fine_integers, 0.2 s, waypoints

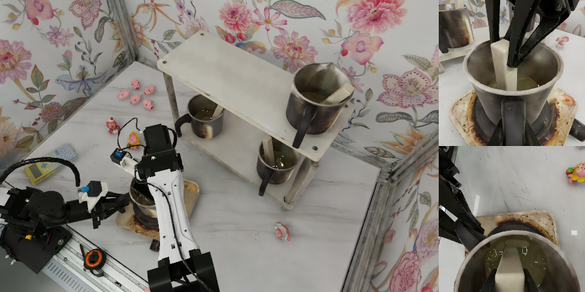R 238 51 170, -8 53 -84, 99 11 -2, 23. L 179 87 126, 75 -58 -30, -61 -79 -1, 18. Camera 51 -301 880, 47 28 -84, 51 -86 0
23773,5079,17015,-17812,-19803,-4957,2290,17895,8739,12639,21449,-7414,15751,1778

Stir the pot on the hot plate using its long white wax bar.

27374,4927,17401,-20256,-17536,-5468,0,17933,8784,12649,21470,-7298,15740,0
